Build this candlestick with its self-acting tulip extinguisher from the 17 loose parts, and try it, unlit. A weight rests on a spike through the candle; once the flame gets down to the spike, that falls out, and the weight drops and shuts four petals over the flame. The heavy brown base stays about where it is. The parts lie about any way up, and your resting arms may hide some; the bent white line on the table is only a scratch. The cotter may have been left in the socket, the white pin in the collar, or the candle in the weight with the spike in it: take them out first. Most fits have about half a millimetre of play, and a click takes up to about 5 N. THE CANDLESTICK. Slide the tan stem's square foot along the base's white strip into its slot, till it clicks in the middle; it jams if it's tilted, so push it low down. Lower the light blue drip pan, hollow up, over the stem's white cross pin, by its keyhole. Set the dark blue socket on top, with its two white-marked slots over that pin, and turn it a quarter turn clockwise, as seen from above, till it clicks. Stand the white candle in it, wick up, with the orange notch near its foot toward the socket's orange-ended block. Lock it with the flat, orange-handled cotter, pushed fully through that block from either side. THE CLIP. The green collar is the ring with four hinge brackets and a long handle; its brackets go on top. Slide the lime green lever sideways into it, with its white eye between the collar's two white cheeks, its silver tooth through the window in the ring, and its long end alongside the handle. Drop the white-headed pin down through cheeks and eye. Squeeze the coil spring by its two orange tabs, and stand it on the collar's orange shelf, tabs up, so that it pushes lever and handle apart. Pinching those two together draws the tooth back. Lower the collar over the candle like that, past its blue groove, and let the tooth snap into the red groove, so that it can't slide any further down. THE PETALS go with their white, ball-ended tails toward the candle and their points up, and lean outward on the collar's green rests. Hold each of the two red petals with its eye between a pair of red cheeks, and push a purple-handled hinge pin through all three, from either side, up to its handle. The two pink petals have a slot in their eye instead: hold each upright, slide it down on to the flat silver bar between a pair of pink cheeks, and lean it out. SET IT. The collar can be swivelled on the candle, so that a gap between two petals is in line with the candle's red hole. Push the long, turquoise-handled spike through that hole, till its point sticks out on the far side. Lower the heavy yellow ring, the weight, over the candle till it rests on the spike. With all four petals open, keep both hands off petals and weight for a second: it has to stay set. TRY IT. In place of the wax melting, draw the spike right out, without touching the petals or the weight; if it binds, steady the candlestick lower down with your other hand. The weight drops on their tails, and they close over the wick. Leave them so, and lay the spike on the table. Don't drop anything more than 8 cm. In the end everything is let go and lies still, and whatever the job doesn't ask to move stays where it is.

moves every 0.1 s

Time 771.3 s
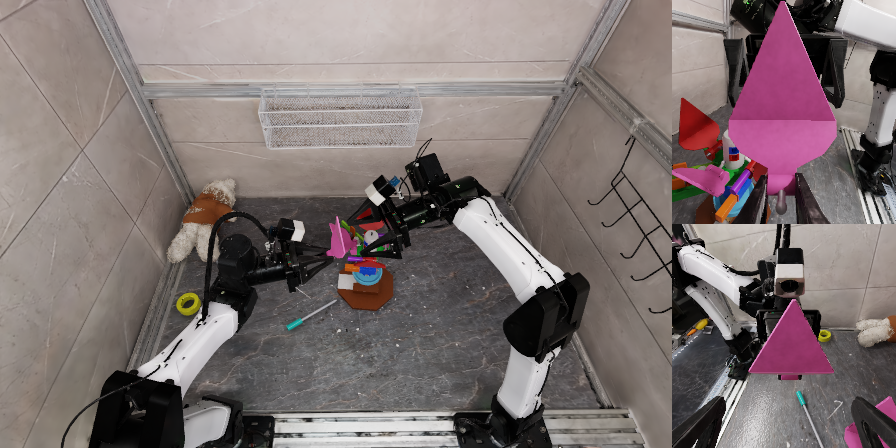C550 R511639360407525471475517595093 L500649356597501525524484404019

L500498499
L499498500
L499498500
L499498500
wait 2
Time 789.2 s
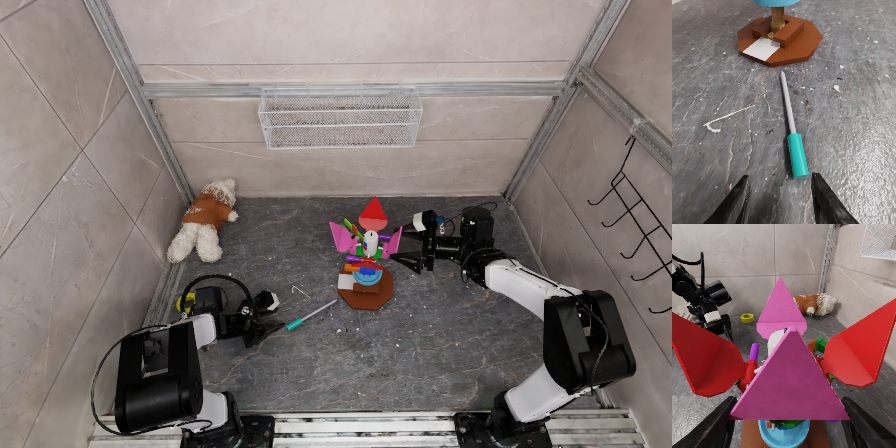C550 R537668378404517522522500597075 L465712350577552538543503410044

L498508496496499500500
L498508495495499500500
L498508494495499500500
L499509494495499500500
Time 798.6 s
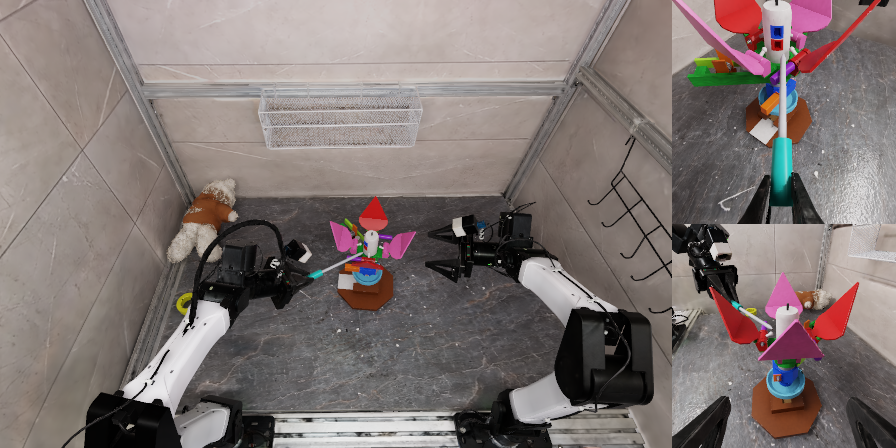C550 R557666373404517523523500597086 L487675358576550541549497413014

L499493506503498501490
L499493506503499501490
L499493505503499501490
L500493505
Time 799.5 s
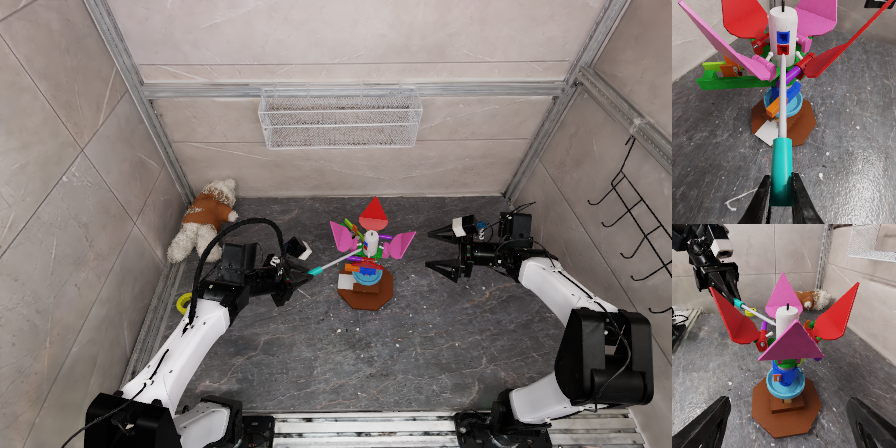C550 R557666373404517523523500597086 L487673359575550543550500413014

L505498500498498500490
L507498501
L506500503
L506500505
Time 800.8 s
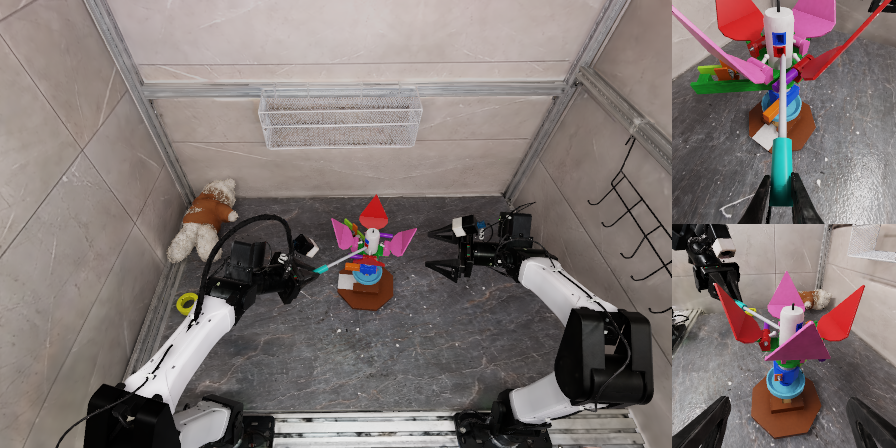C550 R557666373404517523523500597086 L490673360574551543552498414014

hold
hold
L502499502
L505499504
L506499505
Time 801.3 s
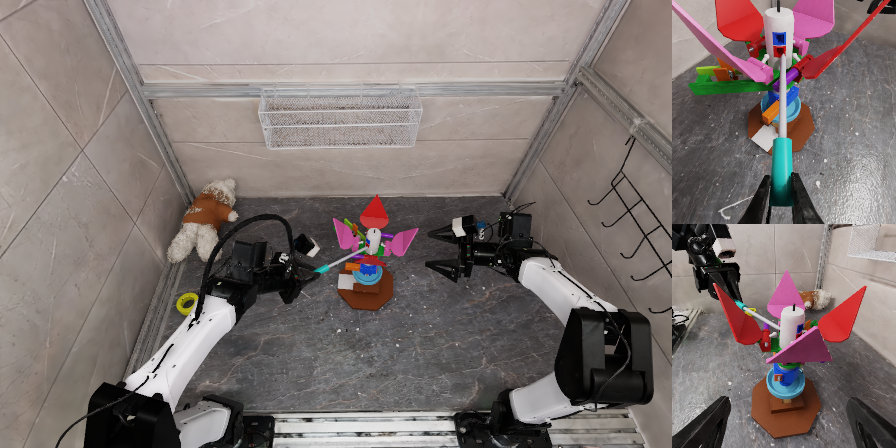C550 R557666373404517523523500597086 L491673361574551543551498414014

L507499506
L507499505
L506499503
L506499504
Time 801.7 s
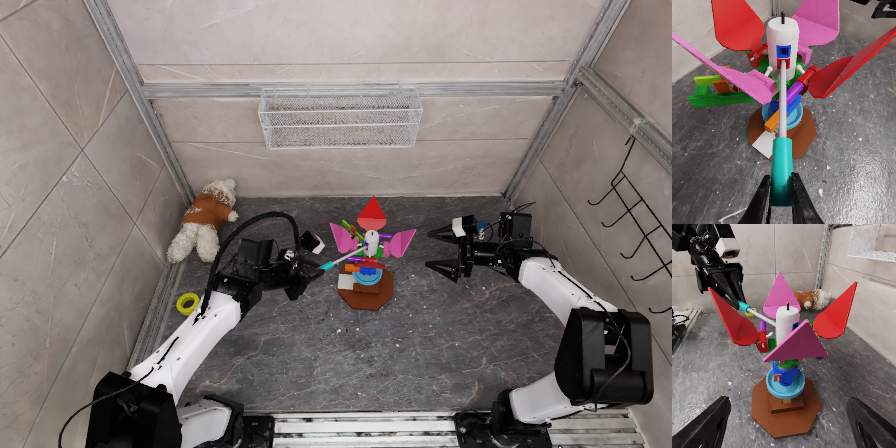C550 R557666373404517523523500597086 L494673363574551544552499414014

L506500504
L506500503
L506500503
L507500503
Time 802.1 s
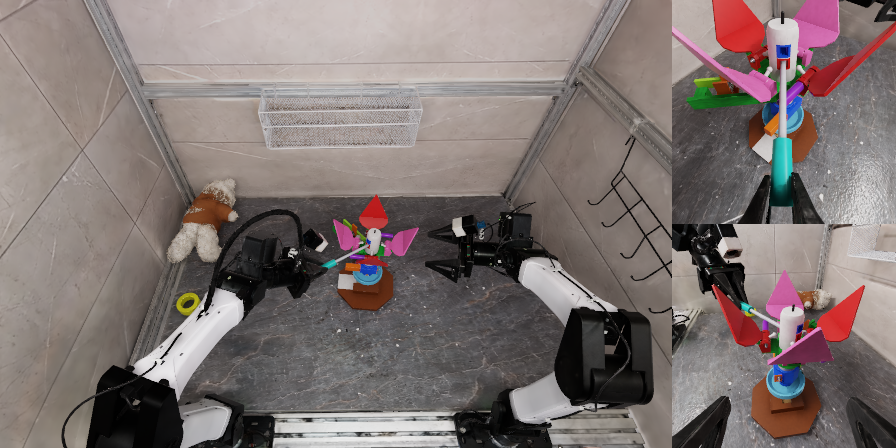C550 R557666373404517523523500597086 L495673364574551544552498415014

L507500504
L500500500
L500500500
L499500499
L499500498
L498500498
L497499497
L497499497
L498497496499499502490
L498494494498498503490
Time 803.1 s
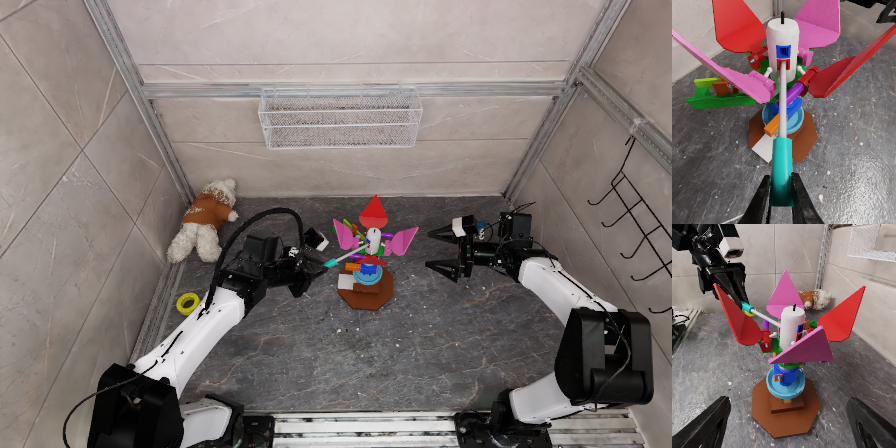C550 R557666373404517523523500597086 L496673364573552544553498415014

L498494494498498504490
L501495496498498503490
L502496498
L502498498
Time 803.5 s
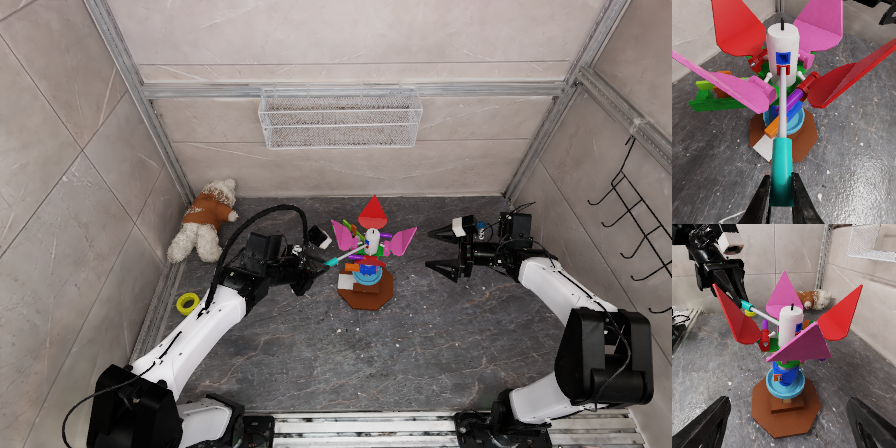C550 R557666373404517523523500597086 L497671364571554545554499416014

L503499499
L505500501
L505500501
L505500502
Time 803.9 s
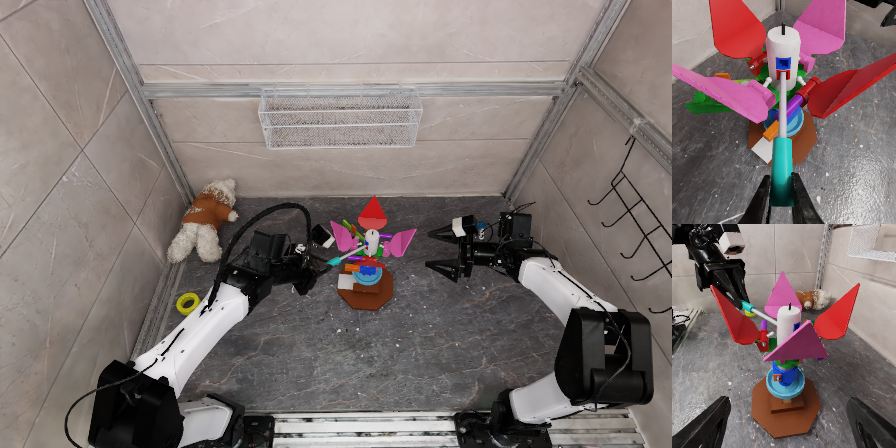C550 R557666373404517523523500597086 L498671364571555545554498416014

L506500503
L505500503
L506500504
L506500504
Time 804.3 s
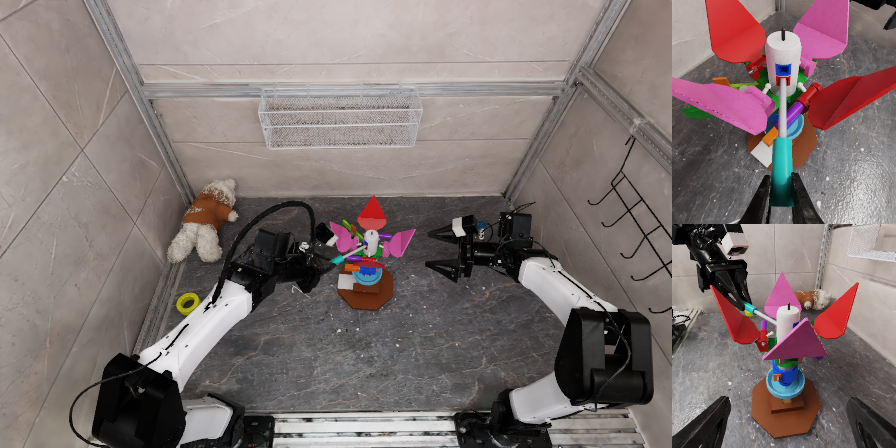C550 R557666373404517523523500597086 L500671366571555544554498416014

L506500503
L506500503
L506499503
L505499503
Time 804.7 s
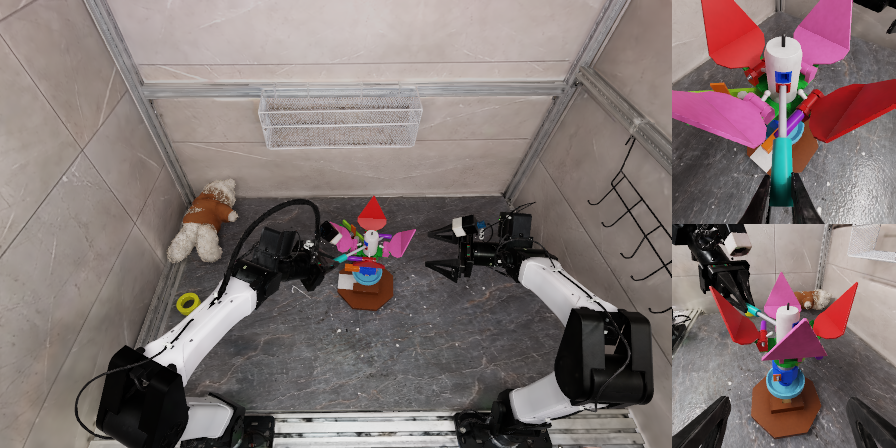C550 R557666373404517523523500597086 L502672367571555544554498416014

L505500504
L505500504
L505500504
L503499502
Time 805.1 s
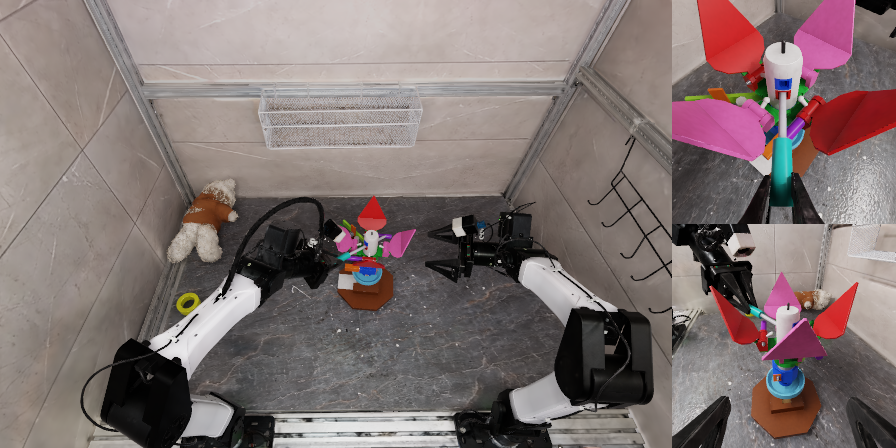C550 R557666373404517523523500597086 L504672368571555544554498416014

hold
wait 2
L500502499501500498490
L499505499503499496490
L499508498504498494490
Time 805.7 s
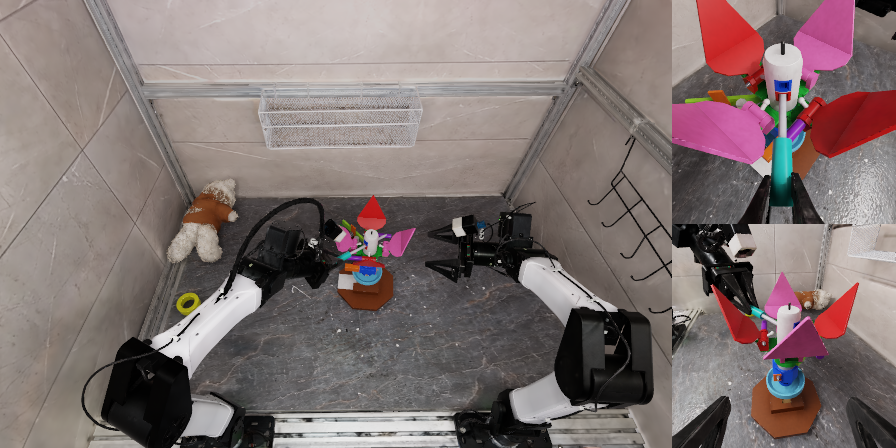C550 R557666373404517523523500597086 L505672369571553546555498416014

L499508497504498493490
L498503496503499495514
L498501496502500497514
L497501496501500498512
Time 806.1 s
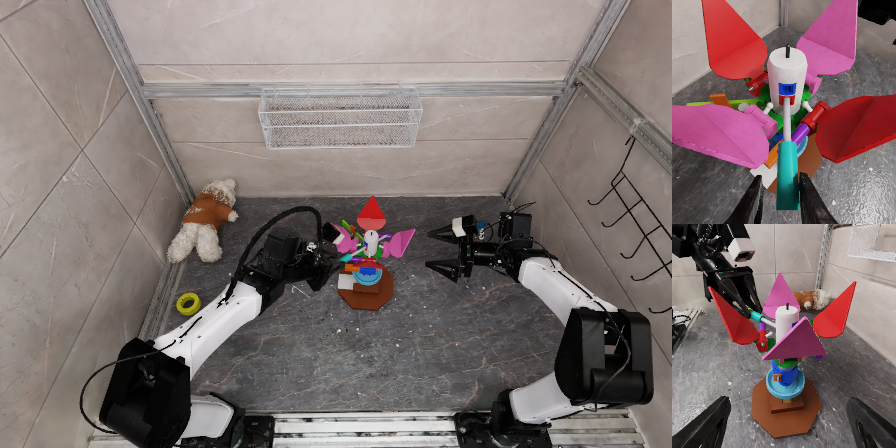C550 R557666373404517523523500597086 L505673369573548549556499417026

L497503495
L496506494
L497504495
L498501496
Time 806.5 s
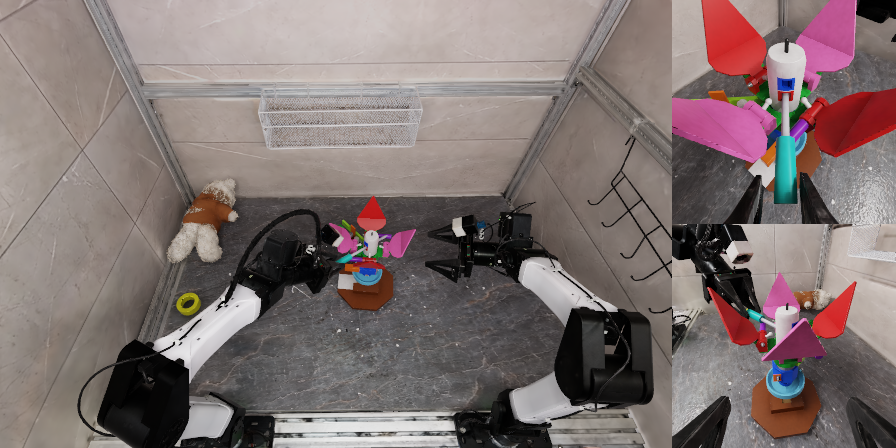C550 R557666373404517523523500597086 L505674368573548548556498417026

L499500497
L499501498
L500502499
L500502500
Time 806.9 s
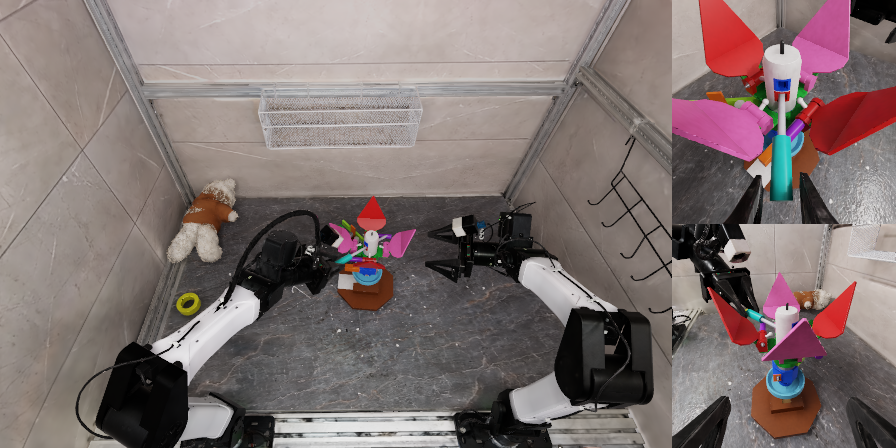C550 R557666373404517523523500597086 L505673368574547548555498417026

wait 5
L492497495
L484493490
L471498489497495502507
L462504490496491503507
L459514492494489504500
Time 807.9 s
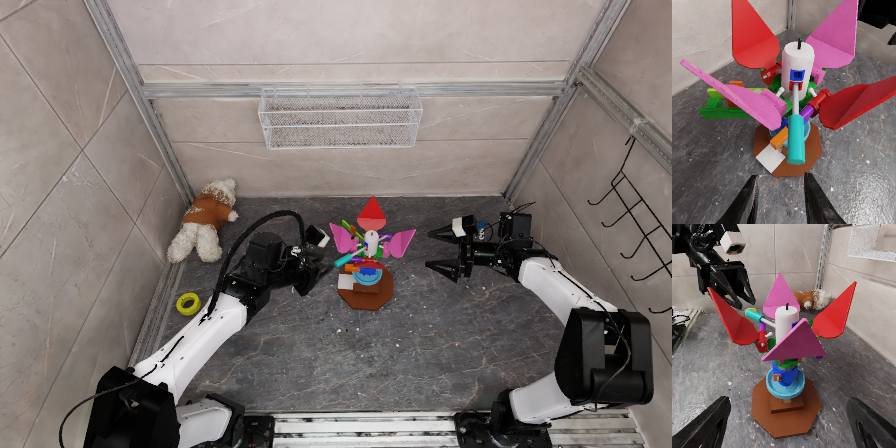C550 R557666373404517523523500597086 L495671366571547552561497421033

L458521493492487504508
L458523495492486504508
L457522496492485504505
L468516498494489504500
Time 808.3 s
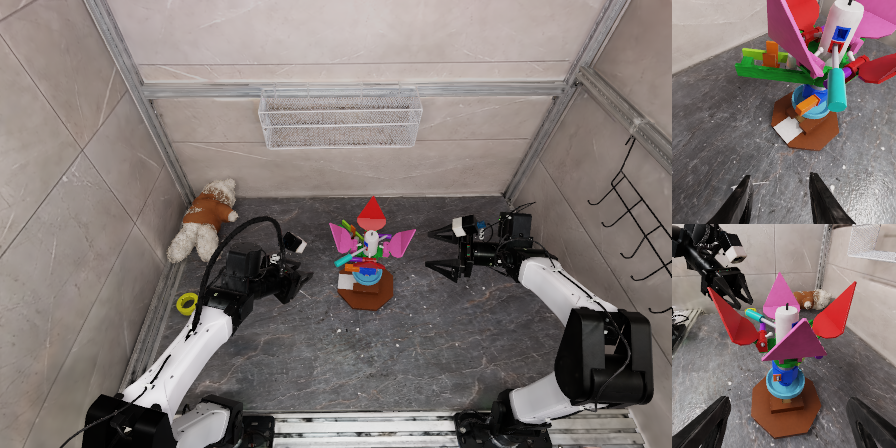C550 R557666373404517523523500597086 L482677364562552558571493430041

L467516498494488504508
L464517497493487504508
L457521496492485504500
L466516497494488504500
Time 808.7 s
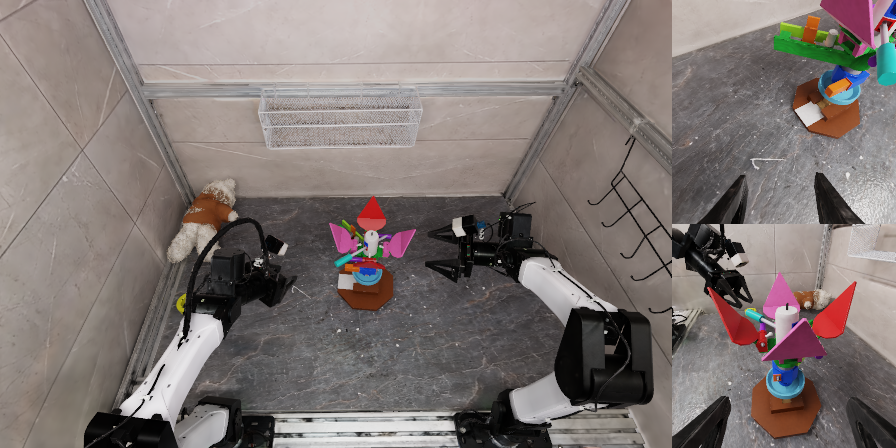C550 R557666373404517523523500597086 L471681364553557563580491441048

L467517496494488504508
L464518496494487505508
L457520496493485505500
L466516497494488505500
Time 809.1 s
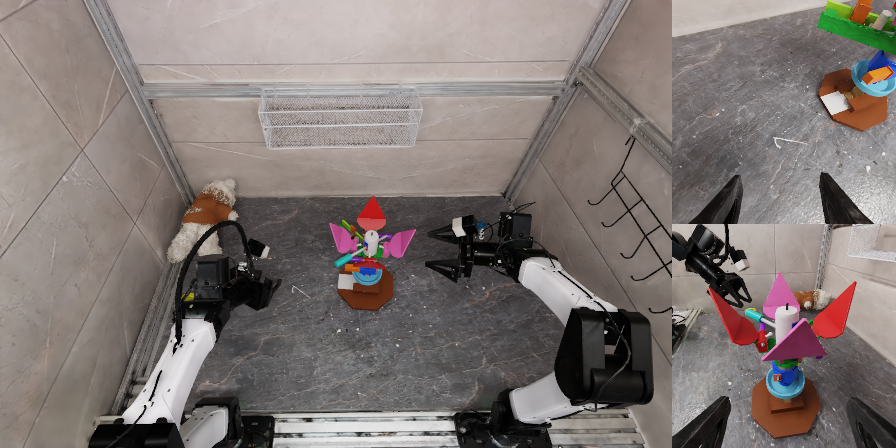C550 R557666373404517523523500597086 L459685364543561567588490454056

L467517496494489505508
L464518495494489505508
L458521494493487505500
L466517495494489505500
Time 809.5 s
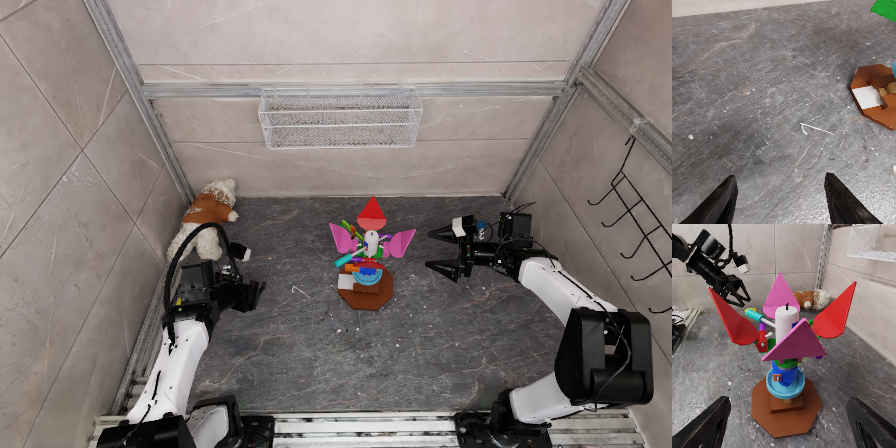C550 R557666373404517523523500597086 L448689363532565569594490466063

L469517495493490505508
L465520495492489505508
L458523495491487505500
L466521495492489504500
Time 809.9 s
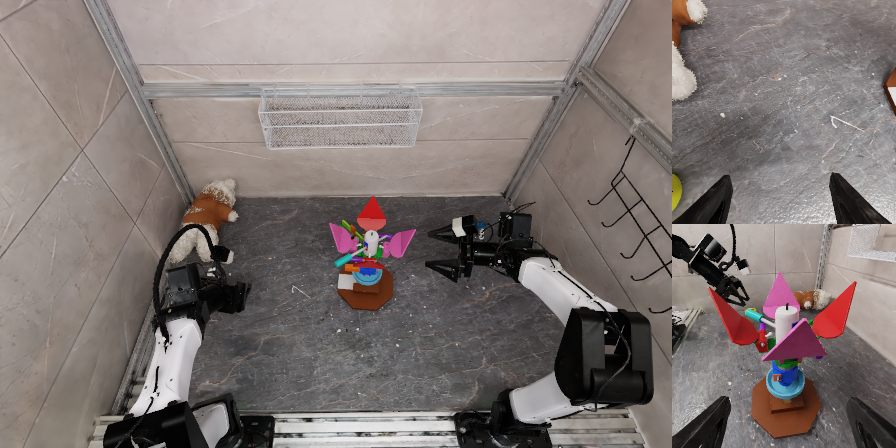C550 R557666373404517523523500597086 L436693363521569569597490480071

L468520495492490504508
L465520494492489504508
L458522494491487505500
L466518495493489505500
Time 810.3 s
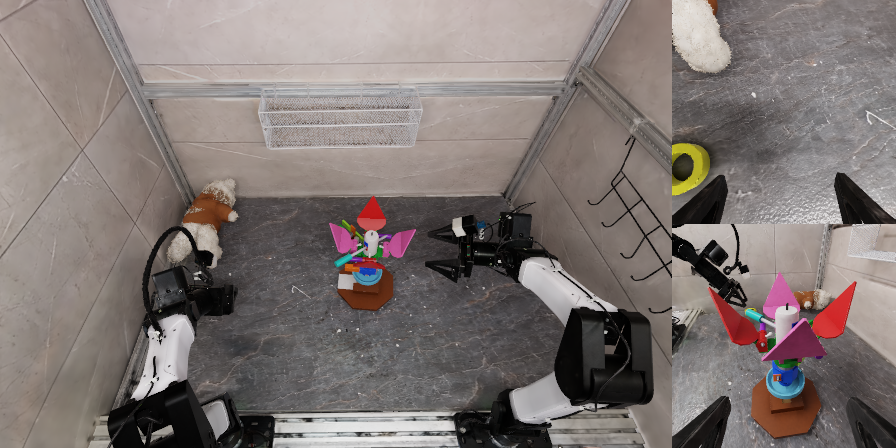C550 R557666373404517523523500597086 L426698361512574567599490493078

L466516497494490505507
L462515498494489505506
L455517499493487505500
L463511500495489505500
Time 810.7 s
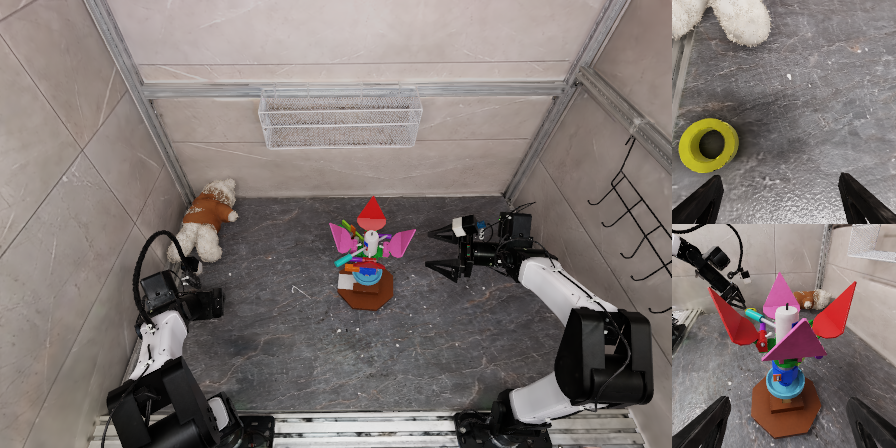C550 R557666373404517523523500597086 L415705359503579562599491506084

L464507503496490507500
L464504504497490507500
L461505504497489507500
L463505503497489506500
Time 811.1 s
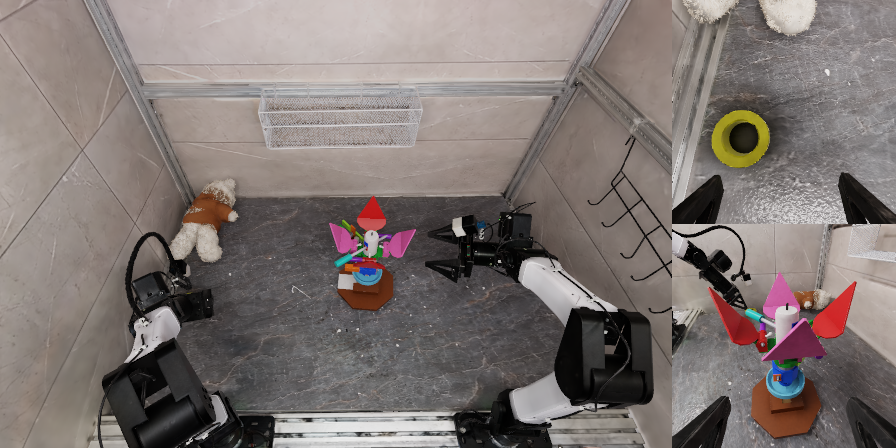C550 R557666373404517523523500597086 L407708358495581558599494516084

L469503503497491505500
L478499504498494504500
L482501505499495504500
L486503506499496503500
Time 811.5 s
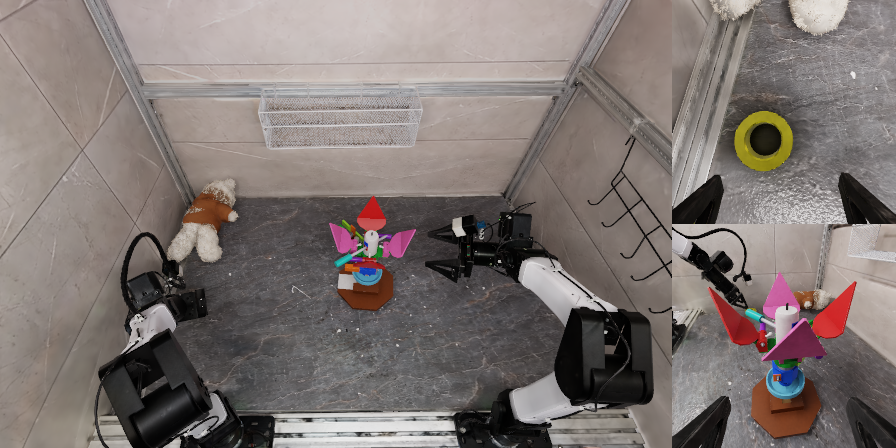C550 R557666373404517523523500597086 L402709359491582557598497521084

L486506506499496503500
L487506505499497502500
L487505505499497503500
L487506505499496503500
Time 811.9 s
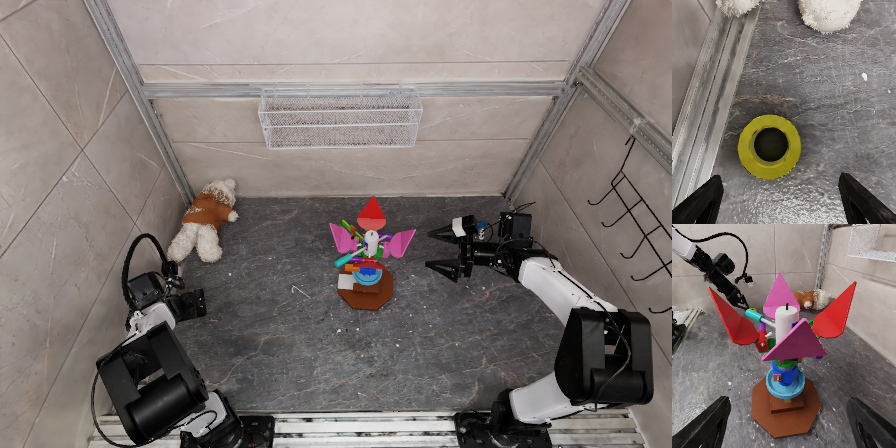C550 R557666373404517523523500597086 L400712359489582556597498522084

L488506505499497503500
L490504504499497502500
L492503503499498502500
L493501502499498502500
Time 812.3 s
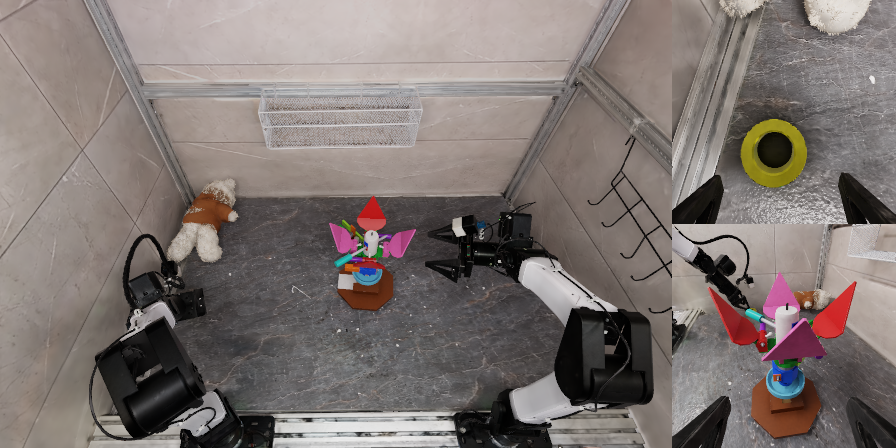C550 R557666373404517523523500597086 L399713360488582556597498523084

L493501501498498502500
L493501500498498501500
L494502500498498501500
L495501501
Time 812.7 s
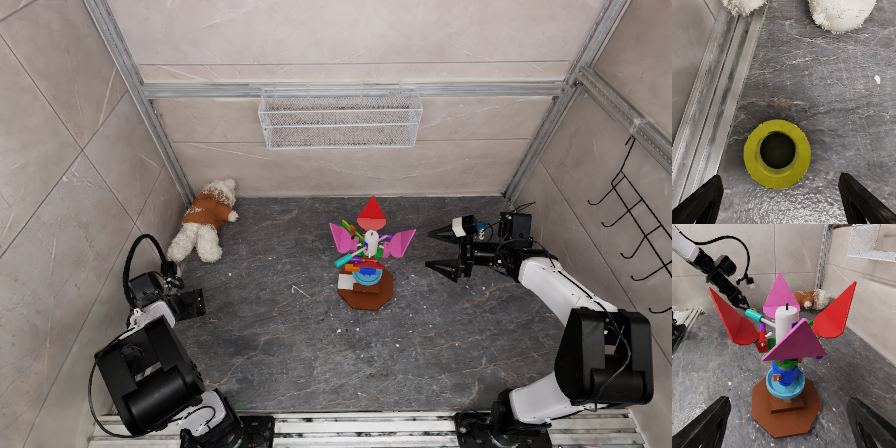C550 R557666373404517523523500597086 L398714360487582555597499524084

L496499501
L497498501
hold
hold
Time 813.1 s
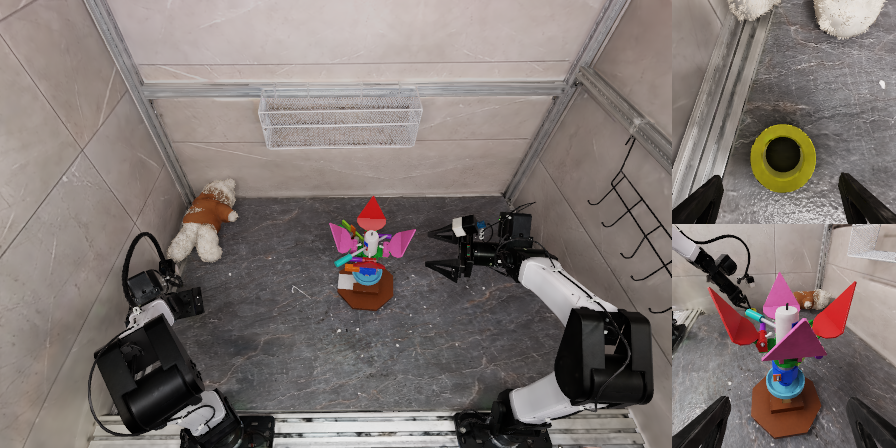C550 R557666373404517523523500597086 L397713361486582555597500524084

L501502498
L501502498
L501501499
L502501499
hold
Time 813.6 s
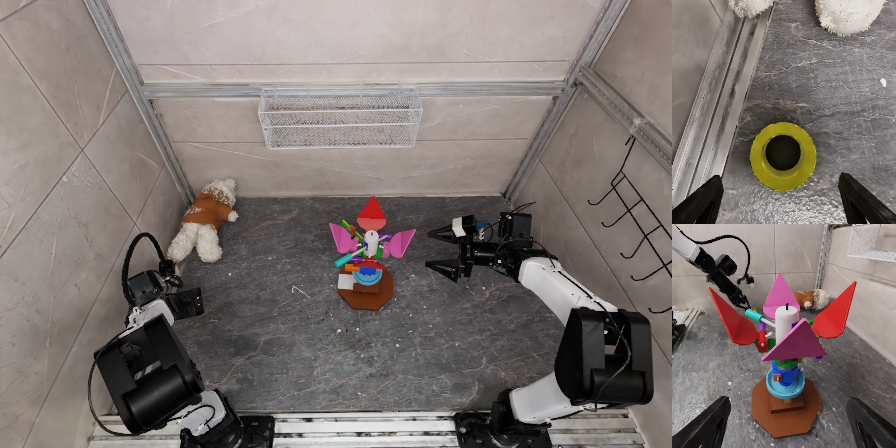C550 R557666373404517523523500597086 L397713361486582555597500525084

hold
hold
L500508504
L500514507
L499518509
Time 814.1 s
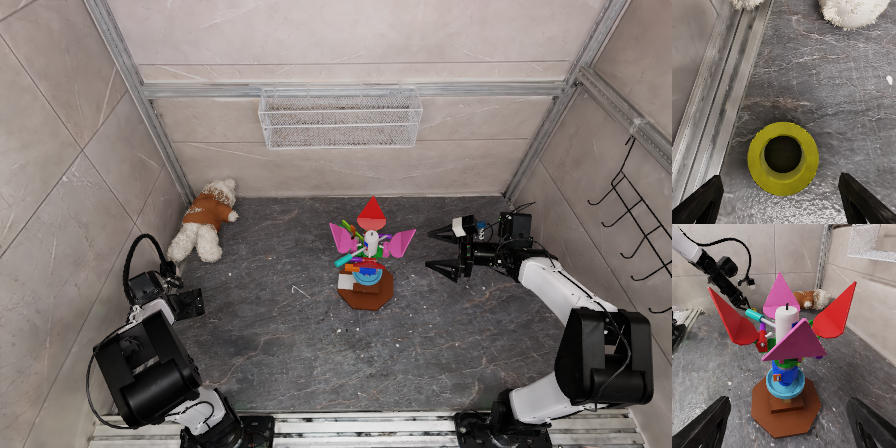C550 R557666373404517523523500597086 L397716361487584553597499525084

L498512508
L499508508503501502500
L500508508503501502500
L501510506
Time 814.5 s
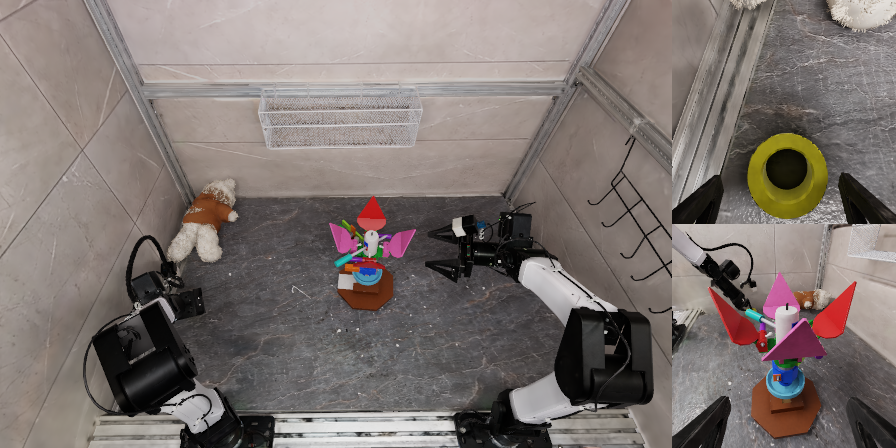C550 R557666373404517523523500597086 L395719363486583554597499526084

L502509504
L502509503
L502509504
L503511504
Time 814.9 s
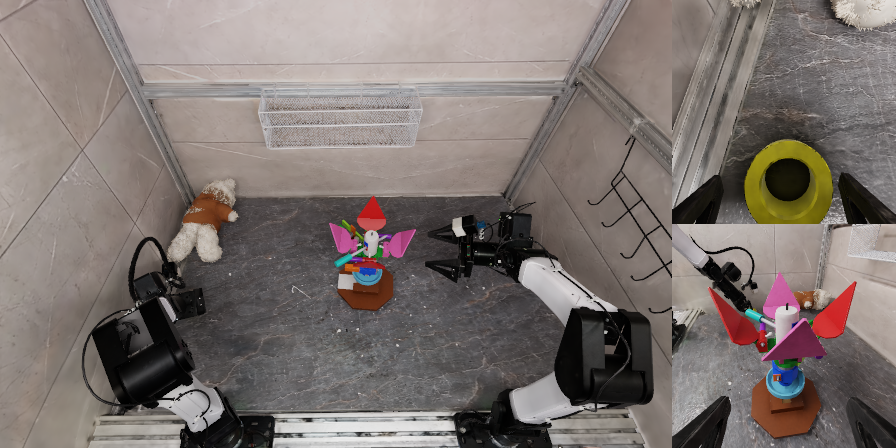C550 R557666373404517523523500597086 L395721364486582555597499526084

L503511503
L503508502
L503505500
L503504500
